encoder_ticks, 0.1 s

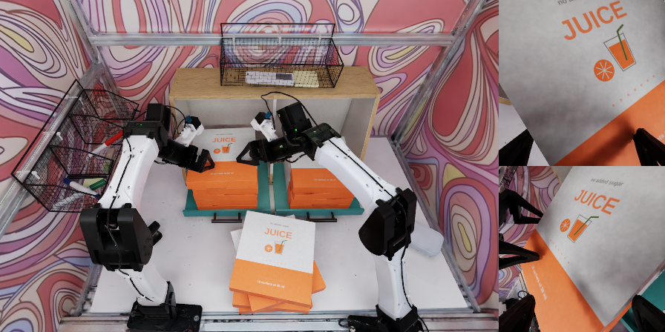R joints 35 122 124 -49 -35 14, 397 87 248, 14 78 -61, 61 -56 -57, 92. L joints 3 96 96 -67 29 19, 386 246 233, 38 -45 -81, -43 -86 28, 93. Camera -140 57 870, 63 4 -78, 6 -100 0
2450,3441,3454,1489,1653,2209,92,2084,3146,3140,1290,2373,2269,93

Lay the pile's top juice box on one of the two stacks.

2450,3485,3480,1578,1590,2199,92,2074,3196,3154,1362,2471,2284,92
